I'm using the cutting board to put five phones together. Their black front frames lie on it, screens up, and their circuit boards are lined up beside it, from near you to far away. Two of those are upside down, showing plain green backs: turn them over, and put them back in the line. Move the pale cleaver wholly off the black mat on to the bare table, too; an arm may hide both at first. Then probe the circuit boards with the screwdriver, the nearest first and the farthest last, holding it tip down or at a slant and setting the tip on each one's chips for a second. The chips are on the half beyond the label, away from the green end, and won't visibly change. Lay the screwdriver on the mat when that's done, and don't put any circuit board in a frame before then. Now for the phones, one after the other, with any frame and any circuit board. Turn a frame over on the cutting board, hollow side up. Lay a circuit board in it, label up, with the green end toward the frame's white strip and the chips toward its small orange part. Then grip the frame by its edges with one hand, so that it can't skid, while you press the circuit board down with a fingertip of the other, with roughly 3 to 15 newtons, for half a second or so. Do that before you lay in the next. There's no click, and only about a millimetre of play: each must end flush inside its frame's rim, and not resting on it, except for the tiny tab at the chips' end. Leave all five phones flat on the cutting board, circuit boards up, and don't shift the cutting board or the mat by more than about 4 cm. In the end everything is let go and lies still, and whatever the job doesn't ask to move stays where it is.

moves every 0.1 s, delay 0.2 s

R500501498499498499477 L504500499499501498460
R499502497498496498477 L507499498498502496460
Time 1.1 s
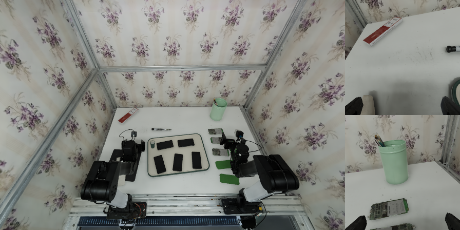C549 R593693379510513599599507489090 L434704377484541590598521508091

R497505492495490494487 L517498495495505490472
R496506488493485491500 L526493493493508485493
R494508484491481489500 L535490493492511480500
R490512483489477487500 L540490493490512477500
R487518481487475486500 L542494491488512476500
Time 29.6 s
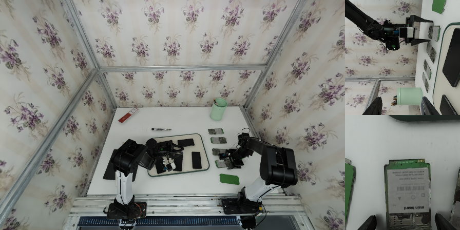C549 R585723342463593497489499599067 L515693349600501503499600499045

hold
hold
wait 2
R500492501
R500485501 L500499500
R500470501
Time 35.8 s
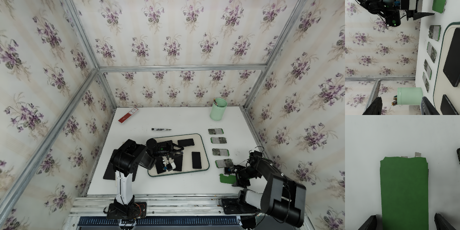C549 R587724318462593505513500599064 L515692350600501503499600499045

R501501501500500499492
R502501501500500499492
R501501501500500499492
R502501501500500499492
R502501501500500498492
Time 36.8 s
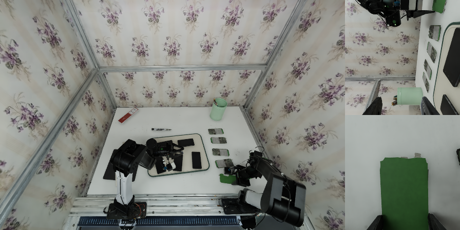C549 R587724318462592505513500599050 L515692350600501503499600499045

hold
R502501501
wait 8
R502493501
R502485501
R502467501
R499449499
R492448497
R484457493495499504500
R470471494492498505500
R461478501492499505500
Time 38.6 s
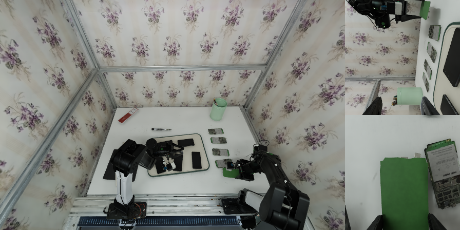C549 R590712323467594511512493599050 L515692350600501503499600499045

R464482506494501504500
R465482512495503504500
R465482517496504504500
R461481522498502503500
R471484517499504503500
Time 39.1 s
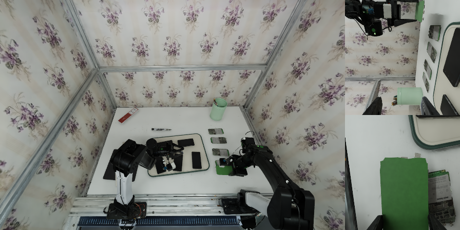C549 R578706326466594503504498600050 L515692350600501503499600499045

R472485517499504503500
R470484518498503503500
R462482523498500503500
R472484518499501503500
R473484517500502503500
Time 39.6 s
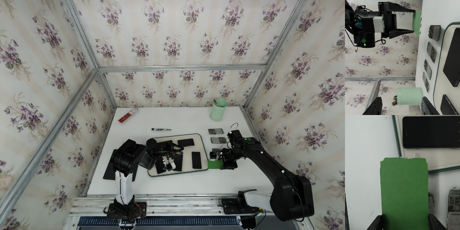C549 R566702334466594501502500600050 L515692350600501503499600499045

R471484517499502502500
R463482521499499502500
R472485517
R476486514
R479486511498501502500
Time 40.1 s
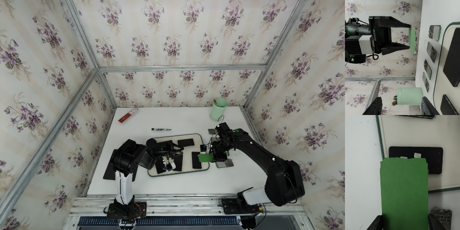C549 R553697343465594500498499600050 L515692350600501503499600499045

R477486511
R479488508
R484489504497500501500
R487490502
R491491500
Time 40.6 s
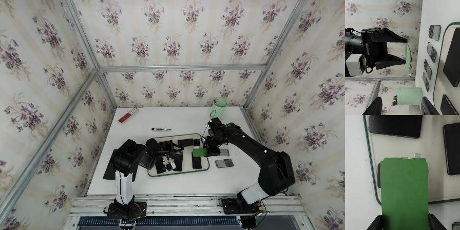C549 R545695349465594501498499600050 L515692350600501503499600499045

R493492498
R492492498
R491492500498499502500
R490492501
R490492500
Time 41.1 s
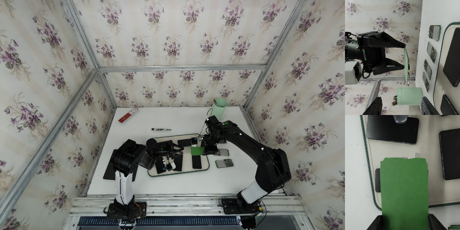C549 R543694351465594500498499600050 L515692350600501503499600499045

R492492499
R494492497
R496493496497500501500
R496493496497500501500
R496493496497500501500
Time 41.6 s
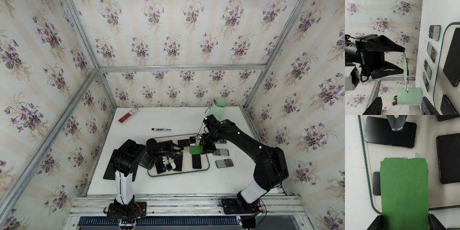C549 R541694352465594500497498600050 L515692350600501503499600499045

R497494496
R498497496
R498498496
R498499498
R498499499
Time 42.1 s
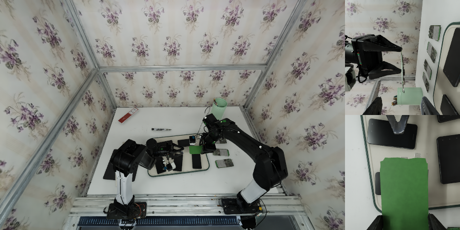C549 R541692351465594498497501600050 L515692350600501503499600499045

hold
hold
hold
hold
L505500500
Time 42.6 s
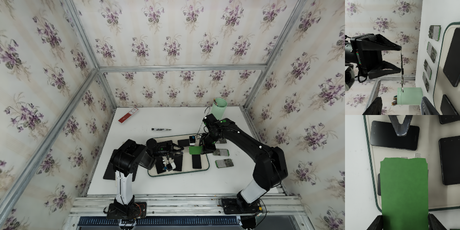C549 R540692351464593498497501600050 L515692350600501503499600499045

L510500501
L518500501
L523500502
L525500504
L520503506
L517506506
L514508506497499501500
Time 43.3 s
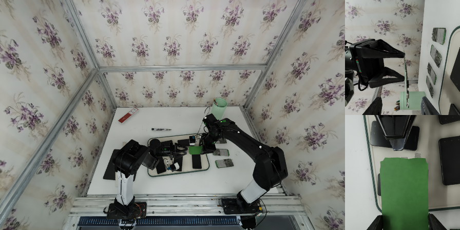C549 R540692351464593498497501600050 L521690348600500502500600501045

L514508505497499501500
L513507505
L513507505
L512506505
L511506505
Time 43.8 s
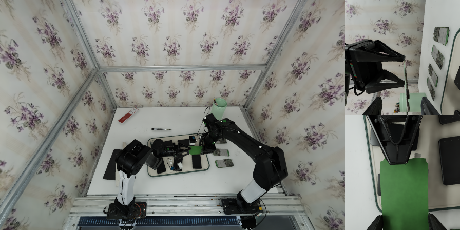C549 R540692351464593498497501600050 L525691349600500503500600501045

L509507504497500501500
L507507503
L506507503497500501500
L505507503
L505506503
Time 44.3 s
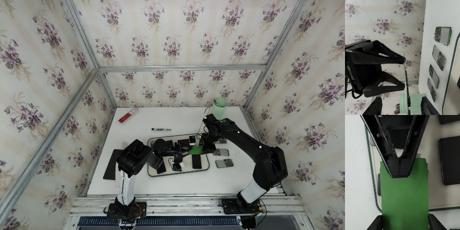C549 R540692351464593498497501600050 L527691349600500503500600501045

L505506503
L504506502
L502504501499500501495
L501502501499500501495
L500500500500500500492
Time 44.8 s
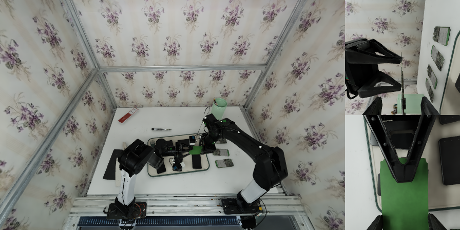C549 R540692351464593498497501600050 L528692350600500504500600499044

L500499500501500500492
L500498500501500500492
L500499500501500500492
L500499500501500500492
L500498500501500500492
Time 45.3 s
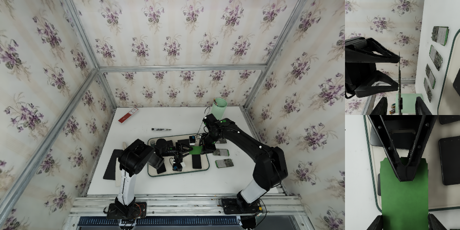C549 R540692351464593498497501600050 L528693350600501504499600498030

L500498500501500500492
L500498500501500499492
L500498500501500499492
L500498500501500499493
L500498500502500499494
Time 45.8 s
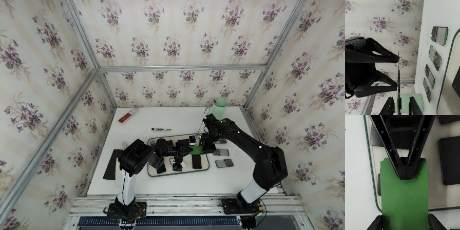C549 R540692351464593498497501600050 L528693350600501504499600497015

L500498500501500499495
L500498500501500499495
hold
hold
hold
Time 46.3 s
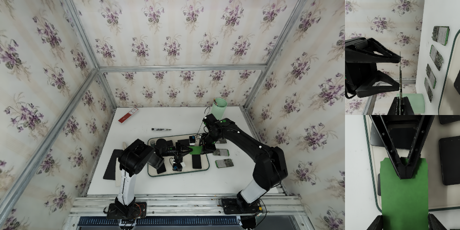C549 R540692351464593497497502600050 L528693350600501504499600498003

hold
L500500500500500500506
hold
hold
hold
R500500500500500500540
R500500500500500500540
R500500500500500500524
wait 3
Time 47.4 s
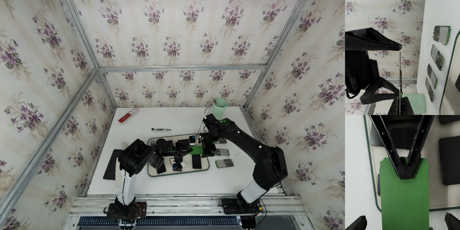C549 R540692351464593497497501600090 L528692350600500504500600499003

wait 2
L500501500488500500500
L500501500477501500500
L500501500456501499500
L500501500440501498500
L500500499428501497500
L500500499422501497500
L500500499419501497500
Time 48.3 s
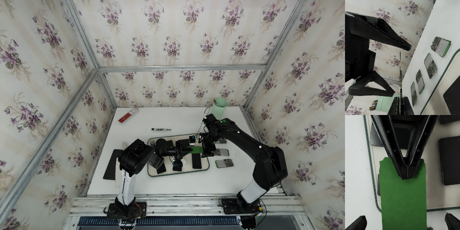C549 R540692351464593497497501600090 L528692350600501504501592461003

L500500499418501497500
L500500499418501497500
L500500499418501497500
L500499498418500497500
L500499498418500496500
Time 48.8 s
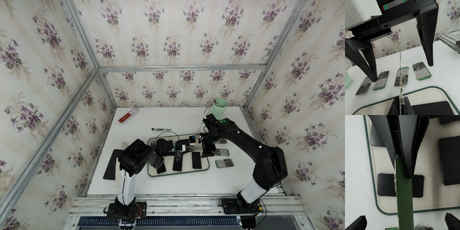C549 R540692351464593497497501600090 L528693351600501504504512401003

L500498498418500496500
L499497499418500496500
L499497499418500496500
L499496499419500496500
L499496499430500497500
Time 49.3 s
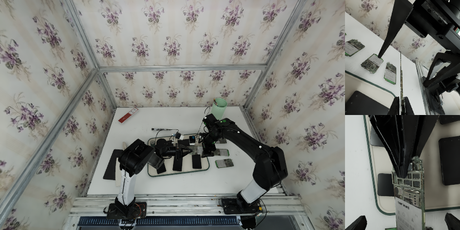C549 R540692351464593497497501600090 L528693351600502504504423436003

L499496500442500497500
L499495500463500498500
L499494500479500498500
L499494500490500498500
L499494500496500498500
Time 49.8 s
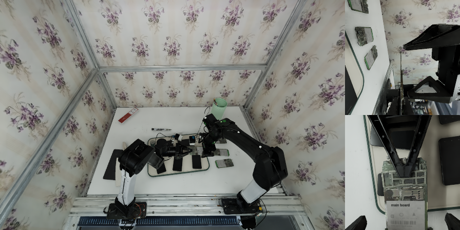C549 R540692351464593497497501600090 L528694350600502504502400499003

L499494500
L499494500
L499494500503500499500
L499494500503500499500
L499495500503500499500
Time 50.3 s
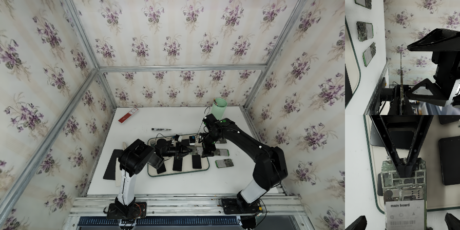C549 R540692351464593497497501600090 L528694350600502504502400505003

L499495500503500499500
L500495499503501499500
L500496499
L500497499
L500497499
L500497499
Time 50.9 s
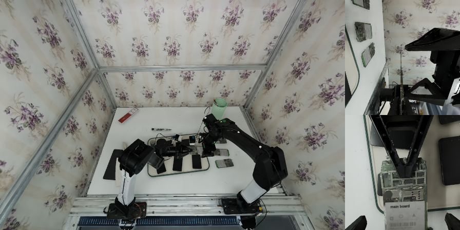C549 R540692351464593497497501600090 L528693350600501503501400503003

L500498500
hold
hold
hold
hold
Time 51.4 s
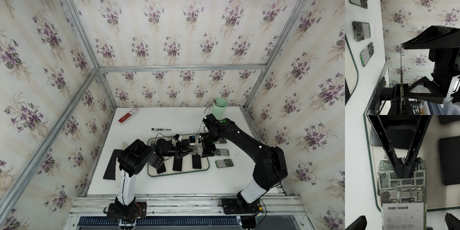C549 R540692351464593497497501600090 L528692350600501502501400502003

R501503499501500502495
R502506499501500503495
R503507498500500503492
R503504496500500503492
R502501496500500503492
R503500496
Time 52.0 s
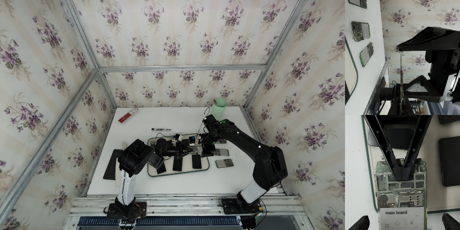C549 R540694351463593498497501600082 L528692350600501502501400501003

R503499496
R504498496500500502492
R504498496500500502495
R503498497500500502492
R502498498500499501492
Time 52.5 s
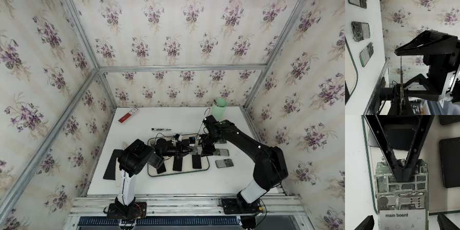C549 R540694351462593498497501600071 L528692350600501502501400501003

R501500499500499501492
R500501499500500500492
R500501499500500500492
R500500500500500500492
R500499500500500500492
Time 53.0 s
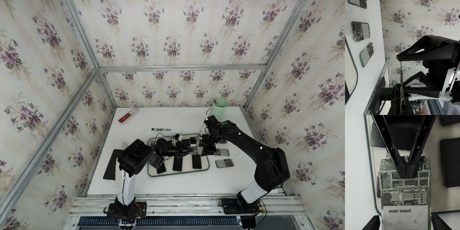C549 R541694350461592498496500600057 L528692350600501502501400501003

R500499500500500500492
R500499500500500500492
R500499500500500500495
R500499500500500500495
R500499500500500500506
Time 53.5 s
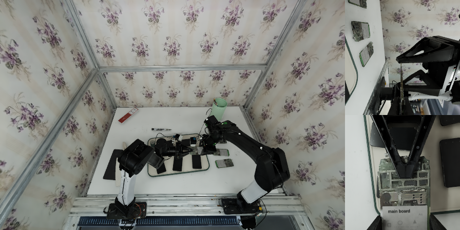C549 R541694350461592498496500600050 L528692350600501502501400501003

hold
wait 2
L500501500500499500540
L500501500500499500540
L500501500500499500525
hold
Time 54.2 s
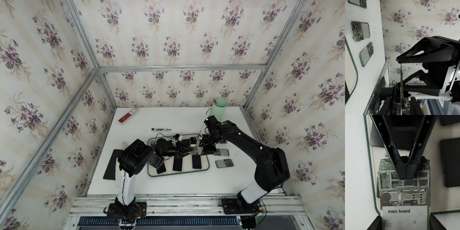C549 R541694350461592498496500600050 L528692350600501503501400501042

hold
hold
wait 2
R500499501 L495501499
R501500501 L490501498
R515502497 L478502497
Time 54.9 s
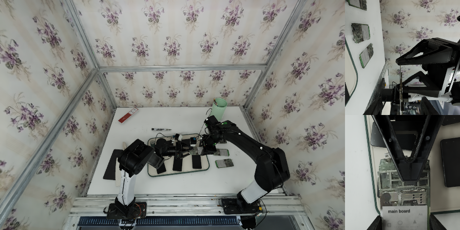C549 R541694350461592498496501600050 L528692350600500503500400501044

R530505494500501500500 L467501497
R540508490499502499500 L463497497
R539516481498502498500 L469492495502502501527
R534521474 L476488492504502501527
R532524470498500499500 L480490490505502503514
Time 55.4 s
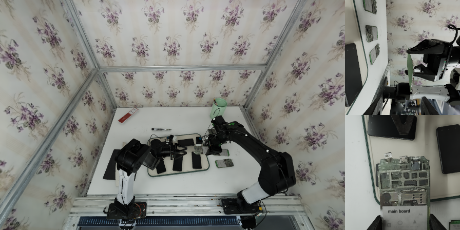C549 R551694349460592502501498600050 L517695352600502507502400504056

R532523472499501499500 L478496491504499506500
R531523474500502499500 L476501493504496510500
R531523474500502499500 L475502493504494512500
R521518482 L482504494503496510500
R522519481500500500500 L481509495502494511500
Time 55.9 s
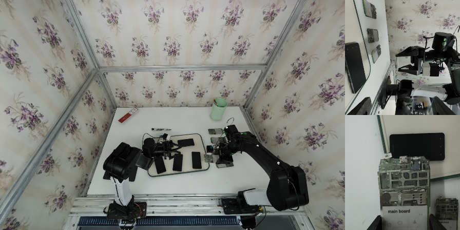C549 R565701337462592502505500600050 L509690350599507511507400495070

R524520479500500500500 L477513496500493512500
R531524472499502499500 L472512495501491514500
R522519478 L478507496502493511500
R521519478498499499500 L478509495502493511500
R524521475497499499500 L476513494501492513500
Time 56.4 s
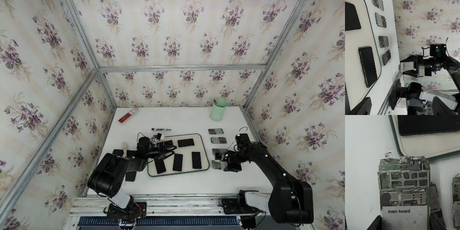C549 R576706330462592507511497599050 L501688350596516522519403488070

R530525468497501499500 L471512493501490514500
R520519473497499499500 L478509494501493511500
R515524475496497499500 L474510493502492513500
R515532476496496499500 L467514493502489516500
R513530479495498499500 L472512492501491514500
